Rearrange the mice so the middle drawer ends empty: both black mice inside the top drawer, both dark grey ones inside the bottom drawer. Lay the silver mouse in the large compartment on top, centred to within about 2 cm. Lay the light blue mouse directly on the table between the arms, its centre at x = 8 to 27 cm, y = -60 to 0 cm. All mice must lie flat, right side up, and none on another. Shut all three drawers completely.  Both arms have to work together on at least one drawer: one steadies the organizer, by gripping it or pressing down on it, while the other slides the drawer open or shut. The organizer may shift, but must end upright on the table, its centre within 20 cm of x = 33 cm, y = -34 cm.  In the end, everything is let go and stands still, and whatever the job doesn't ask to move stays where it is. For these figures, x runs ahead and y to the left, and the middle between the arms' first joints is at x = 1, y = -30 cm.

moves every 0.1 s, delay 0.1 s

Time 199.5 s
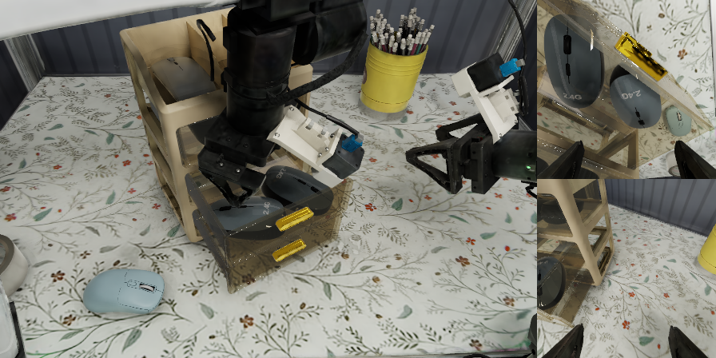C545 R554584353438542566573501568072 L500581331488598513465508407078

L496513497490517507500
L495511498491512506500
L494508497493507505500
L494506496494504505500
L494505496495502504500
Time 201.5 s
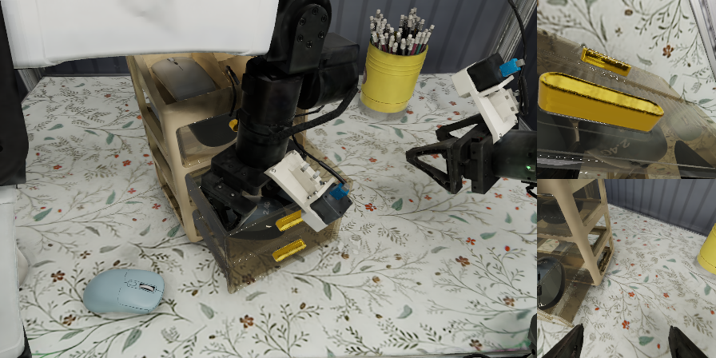C545 R555584353438542566573501568072 L499596329483598498447489416078

L504511501499499496500
L503508499499499497500
L502505497
L502503498501500498500
L502501499503501499500
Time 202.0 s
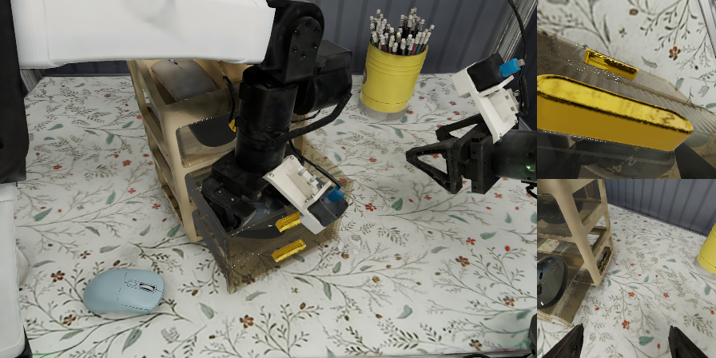C545 R555584353438542566573501568072 L499598330485599498447490416078

L502502500503502498495
L503503501504502497495
L503504503505502497493
L505504504505502496500
L505504504505504496493
L505504505505505497493
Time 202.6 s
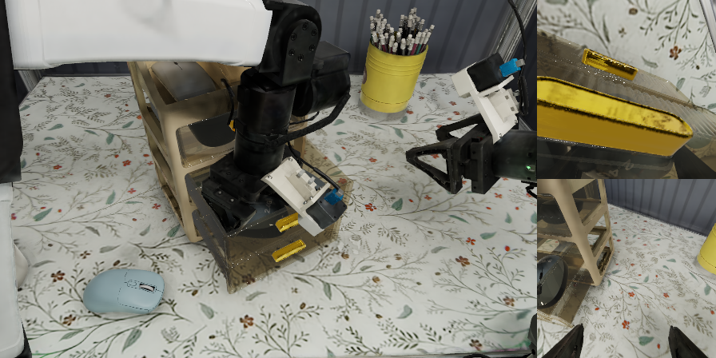C545 R555584353438542566573501568072 L499599330485599498446490416073

L504505505505510498488
L503505506506515499490
L502504507506519499490
L503503507505523499490
L504503505505524499490
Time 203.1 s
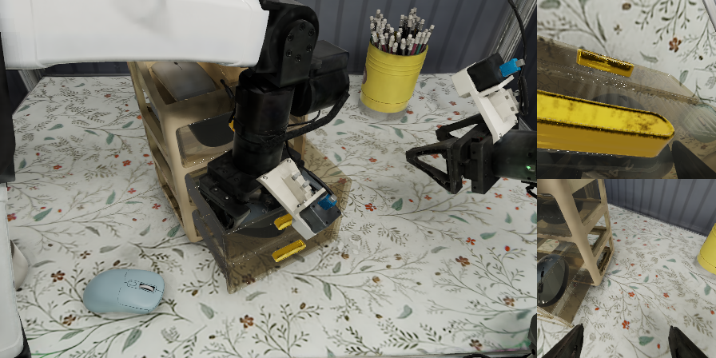C545 R555584353438542566573501568072 L498598330486599501436492424073

L505503503504525499490
L505503503504525498490
L505503502504525499490
L504503502504521499490
L504503501504517499490
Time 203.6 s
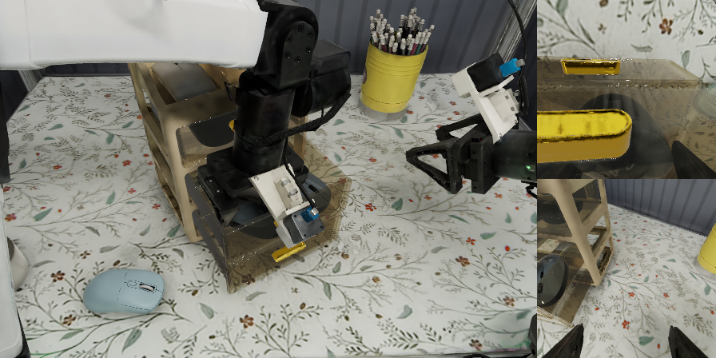C545 R555584353438542566573501568072 L498598330487599506418493443073

L504503500504511499490
L504503500504507499490
L503503500503505499490
L503503500503503498490
L503503500503503498490
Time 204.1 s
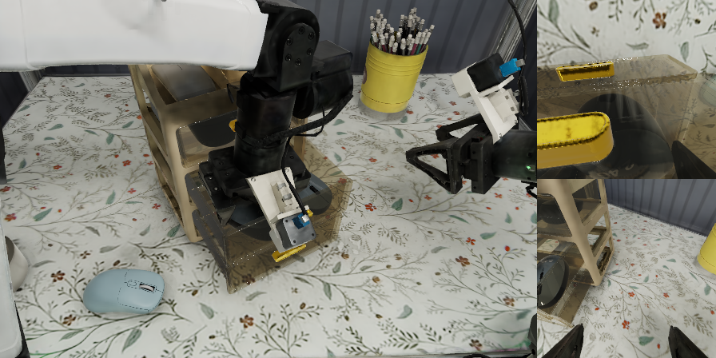C545 R555584353438542566573501568072 L498598330488599508413493451073

L503503500503502499490
L503503500
L503503501
L501504501
L501503501
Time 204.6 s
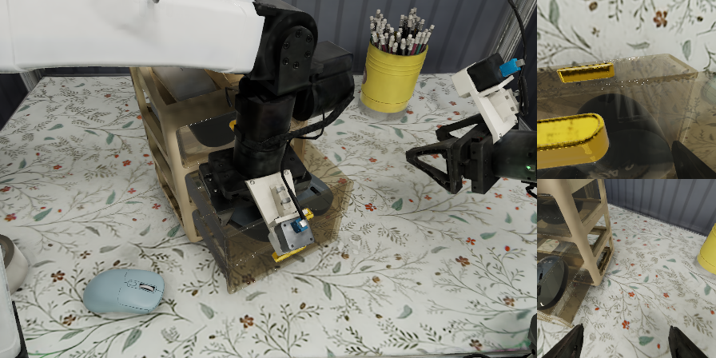C545 R555584353438542566573501568072 L499598330489599511412495453073

L500503501
L500503501
L500503501
L500503501
L500503501
L500503501
L500503501
L500503500
L500503500499498500514
L501503499499496500500
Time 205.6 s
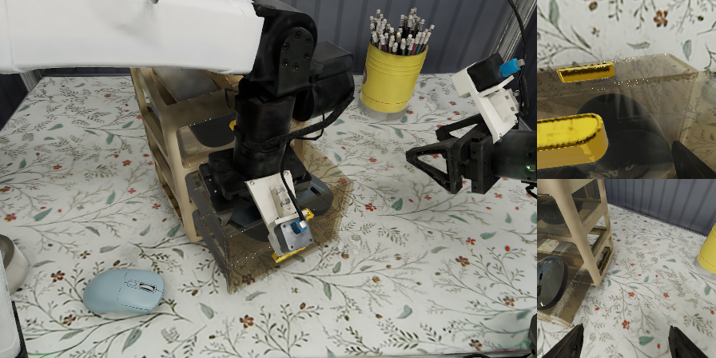C545 R555584353438542566573501568072 L499598330489599511412495453073

L501502499499490499500
L500501498499485499491
L500501498499481499489
L500500498499478498493
L499499497498477499500
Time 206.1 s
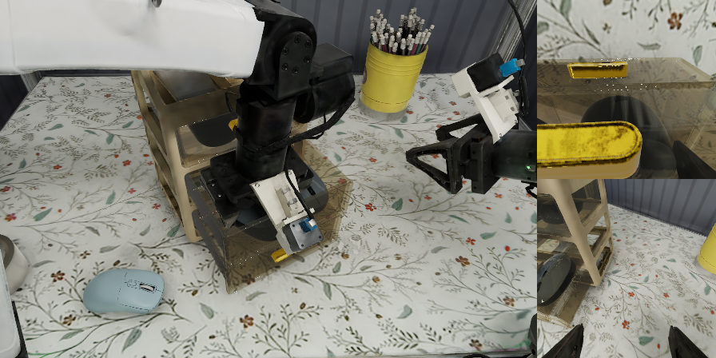C545 R555584353438542566573501568072 L500599331490599512417498444074

L499499497498476499500
L498499497497476499500
L498499497497477499500
L498499497497481499500
L498499497497486499500
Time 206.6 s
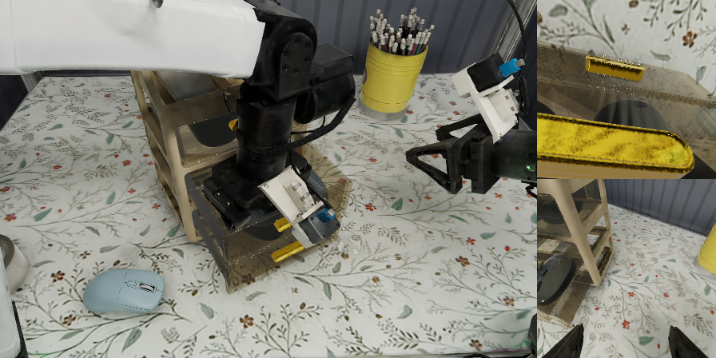C545 R555584353438542566573501568072 L501600331490599510432501427074

L498499497497489500495
L499499496497492500495
L499498496497493500500
L499498497497494500500
L499498497497495500500
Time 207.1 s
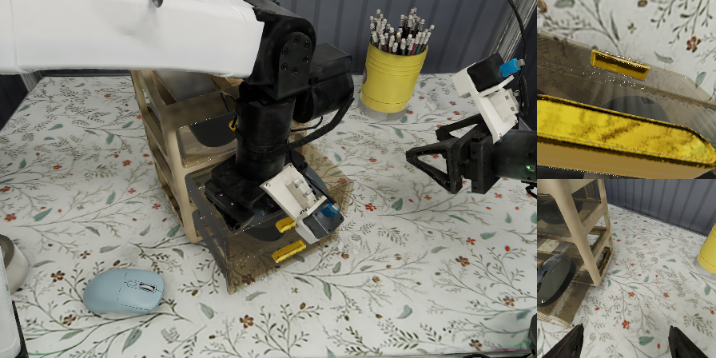C545 R555584353438542566573501568072 L500600331489599510437501422069

L500498496497497500500
L500498496497499500494
L500499497498500499494
L500499498
hold
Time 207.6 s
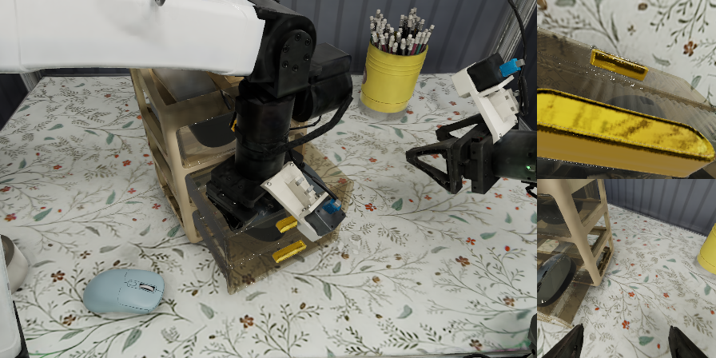C545 R555584353438542566573501568072 L500600331489599507441499420064

hold
hold
L500499499500501500488
L500499499500501500488
L500499500500501500490
L499499500500501500491
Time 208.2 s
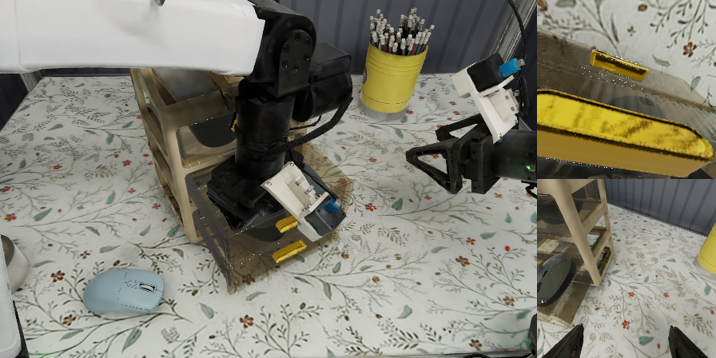C545 R555584353438542566573501568072 L500600331489599507441499419062

L500499500500500500491
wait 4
L498494505508501502490
L497490511516501504490
L498483514523497503490
L499478516528493502490
L500477512524486494490
L502479508518480488490
L501479504511479485490
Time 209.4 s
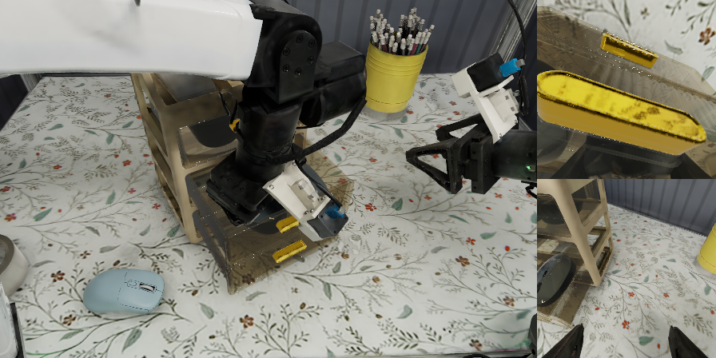C545 R555584353438542566573501568072 L500596332486596523444512418062

L501478501507479484490
L501475498501483484490
L499474496497485485490
L499472496494489487490
L499469496492491487490
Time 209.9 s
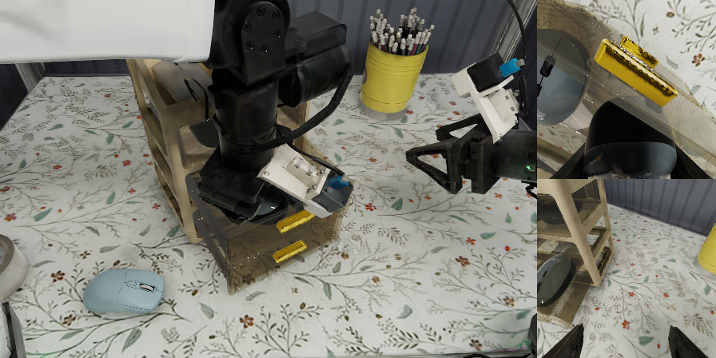C545 R555584353438542566573501568072 L499589329495598520464517408062

L497469493495498491490
L493471490497503495490
L483473486501511498490
L473474487504515500490
R497503494499504499500 L463479485506519502490
